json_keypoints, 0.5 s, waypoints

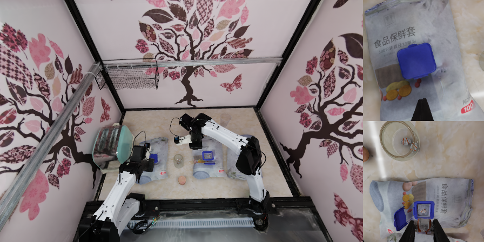R 287 4 163, 6 6 -100, 100 -2 5, 22. L 222 272 102, 49 -7 -87, -15 -99 0, 0. Camera -139 61 914, 64 1 -77, -2 -100 -3
{"right": {"points": [280.4, -2.8, 282.4, 265.9, 4.5, 161.6, 308.1, 3.6, 163.9]}, "left": {"points": [163.2, 279.8, 206.1, 220.2, 261.6, 101.6, 223.1, 281.4, 101.7]}}

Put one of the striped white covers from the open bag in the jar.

{"right": {"points": [249.0, 91.0, 240.7, 237.0, 99.8, 120.3, 272.2, 98.6, 121.9]}, "left": {"points": [163.1, 279.3, 206.4, 220.6, 261.6, 102.1, 223.4, 281.4, 102.2]}}
